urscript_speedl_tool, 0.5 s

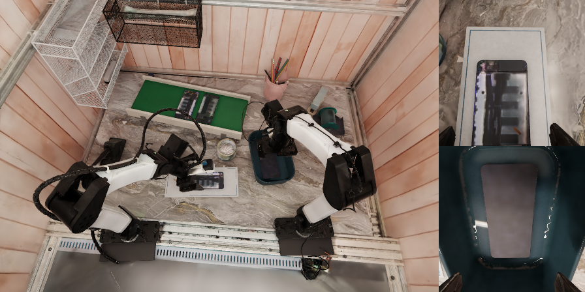R 202 844 403, 0 100 -1, 100 0 9, 87. L -68 889 333, 60 80 2, 1 1 -100, 87. Camera 942, 0 89 46, 100 0 0

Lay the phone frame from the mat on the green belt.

speedl(in_tool([0.000, 0.000, 0.000, 0.00, 0.00, 0.00]), a=5) # right
rq_move(17) # right
speedl(in_tool([-0.016, -0.015, 0.040, 0.01, 0.02, 0.01]), a=5) # left
rq_move(19) # left
